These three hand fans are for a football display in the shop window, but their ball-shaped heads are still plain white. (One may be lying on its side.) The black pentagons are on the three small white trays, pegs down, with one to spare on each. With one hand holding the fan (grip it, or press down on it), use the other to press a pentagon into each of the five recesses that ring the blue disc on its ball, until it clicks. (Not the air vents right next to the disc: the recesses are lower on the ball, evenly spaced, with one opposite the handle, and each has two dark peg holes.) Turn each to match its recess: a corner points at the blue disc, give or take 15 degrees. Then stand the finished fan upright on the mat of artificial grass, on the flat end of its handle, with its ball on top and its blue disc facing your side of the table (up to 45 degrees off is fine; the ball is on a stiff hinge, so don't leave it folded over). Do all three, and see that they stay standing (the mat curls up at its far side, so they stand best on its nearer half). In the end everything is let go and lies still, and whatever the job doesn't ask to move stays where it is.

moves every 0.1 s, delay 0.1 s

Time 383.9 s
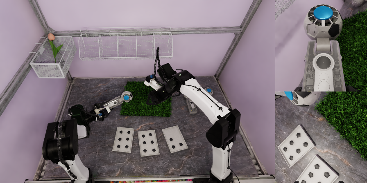C550 R517671372448585506568537563043 L459686383574509566541571444047

R520514487502507494500 L498500501513489516490
R517515488501506495500 L498501501512490514490
R517515488501507494488 L497501501512490515490
R517517489502507494488 L496501501513489516490
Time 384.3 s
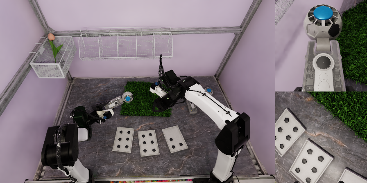C550 R523676367456589506574533559041 L460685383569511572536581453047

R515517489502507494494 L496500500512490515490
R515519487501507494500 L496499500512490516490
R515520487501507493500 L494498500513489517490
R513519489501506494500 L494499499511490516490
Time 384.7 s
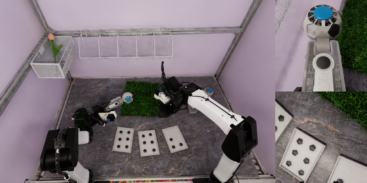C550 R530682361465593506580527554032 L459685382562512578528589464047

R514522488501507494500 L494499498511490517490
R515524487501507493500 L493499498512490518490
R512522488501506494500 L493500499510491516490
R512523489501507494500 L492501498510490517490
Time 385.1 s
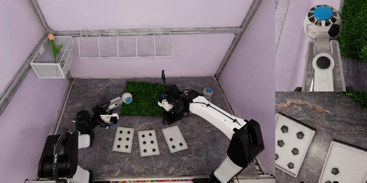C550 R537690354474597505585520549032 L459684381554513583516595475047

R513527488501507493500 L491499497511489518490
R512524489501507494500 L492499496510490516490
R511527490501507493500 L491498496511490517490
R510527492502507493500 L489498497510489518490
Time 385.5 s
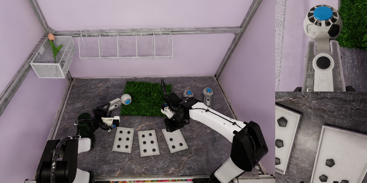C550 R542699348485599503589513543032 L458684379546514588501599484047

R509527492502507494500 L490497497510490517490
R506525495502506495500 L491495497509491515490
R502522500502505497500 L491496498508492513490
R500520503502505498500 L492498498507493511490
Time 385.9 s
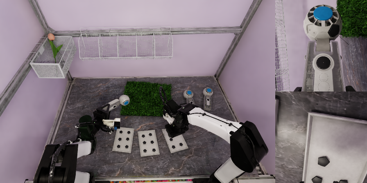C550 R545706345492600502592506539032 L456684377538514591488599490047

R499520502502504498500 L492498498506494509490
R500521501501503497500 L493497499505495508490
R500521499500503497500 L495495499506495507490
R500520500499503497500 L496494499506496506490
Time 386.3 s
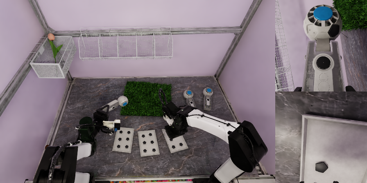C550 R546709345494600504593504537032 L455684377534514593482598492047

R500520499499503497500 L496496499505496505490
R500520499499502497500 L495495499505496505490
R501519498499502498500 L496493499506496505490
R501515498 L497493499505497504490
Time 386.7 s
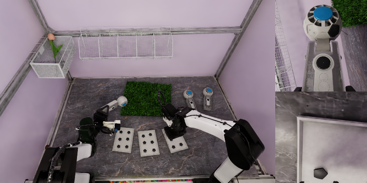C550 R546712345496600503593503536032 L454685376532515594478597492047

R500512499 L497494500504497503490
R500511499 L497494501504498502490
R500510499 L497495501504498502490
R500511499 L497496501503498501490
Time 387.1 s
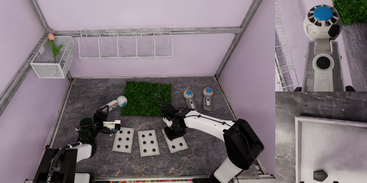C550 R546713345496600504593503535032 L454684376531515594477597493047

R501509499 L498496501503498501490
R500505499 L499496500503499501490
L499496500
L500497500
